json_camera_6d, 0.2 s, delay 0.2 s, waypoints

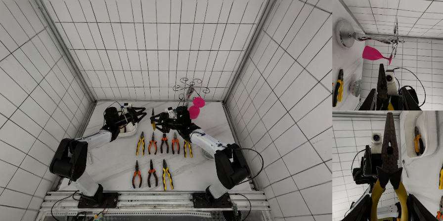R -68 65 795, -94 -6 33, 20 71 68, 59. L -134 6 838, 87 -36 34, -1 -70 -71, 35. Camera 899, 0 -65 -76
{"right": {"position": [-0.068, 0.065, 0.795], "rotation": [0.275, -0.703, 0.656, 0.196, 0.709, 0.677], "gripper": 0.059}, "left": {"position": [-0.134, 0.006, 0.838], "rotation": [-0.501, -0.613, 0.611, -0.011, -0.701, -0.713], "gripper": 0.035}}

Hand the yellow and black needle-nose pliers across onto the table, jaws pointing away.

{"right": {"position": [-0.047, 0.127, 0.788], "rotation": [0.237, -0.784, 0.574, 0.453, 0.612, 0.648], "gripper": 0.018}, "left": {"position": [-0.168, 0.021, 0.844], "rotation": [-0.497, -0.674, 0.546, 0.211, -0.704, -0.678], "gripper": 0.035}}
